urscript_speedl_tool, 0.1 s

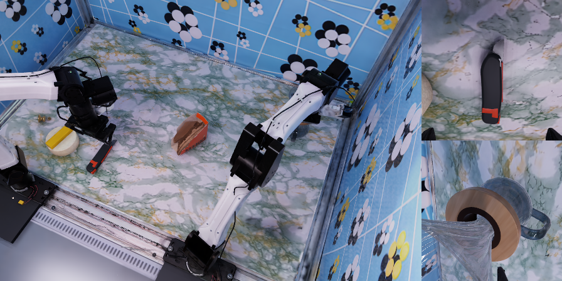R 288 848 639, 5 91 41, -20 42 -89, 5. L -358 902 583, -1 100 -1, 91 1 -41, 92. Camera 1011, 0 85 53, 100 0 0

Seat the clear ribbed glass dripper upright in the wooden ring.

speedl(in_tool([0.003, -0.004, 0.007, 0.08, -0.01, -0.01]), a=5) # right
rq_move(255) # right
speedl(in_tool([0.000, 0.000, 0.000, 0.00, 0.00, 0.00]), a=5) # left
rq_move(1) # left
